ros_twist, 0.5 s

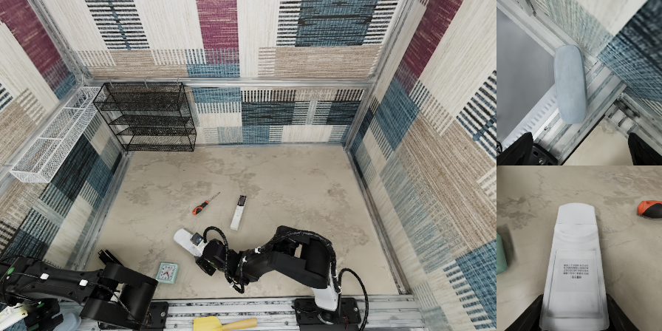R 192 110 28, 47 66 -59, 81 -58 1, 55. L -11 509 141, -25 36 -90, 75 66 6, 92. Camera -114 -61 890, 64 0 -77, -2 -100 -1

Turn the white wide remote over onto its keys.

right_twist: {linear: {x: -0.002, y: -0.001, z: -0.003}, angular: {x: -0.01, y: 0.01, z: 0.00}}
right_gripper: {position: 0.036}
left_twist: {linear: {x: 0.000, y: 0.001, z: -0.001}, angular: {x: 0.00, y: 0.00, z: -0.01}}
left_gripper: {position: 0.092}
